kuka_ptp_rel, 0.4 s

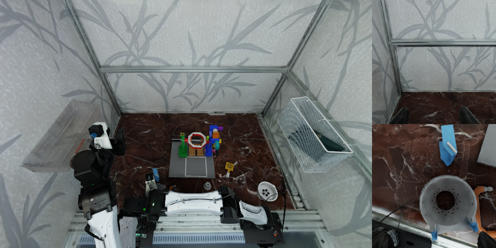R joints 89 138 136 -74 27 70, 85 208 127, 46 18 -87, 28 -96 -6, 93. L joints 21 36 59 -22 21 -1, 246 331 427, 100 0 0, 0 -100 0, 50. Camera -111 61 894, 64 -1 -77, -1 -100 0

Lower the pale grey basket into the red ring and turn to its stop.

R: PTP_REL {A1 -0.69, A2 -0.31, A3 -2.78, A4 1.52, A5 -0.29, A6 -0.13}
R: GRIP(92.7)
L: GRIP(50.6)
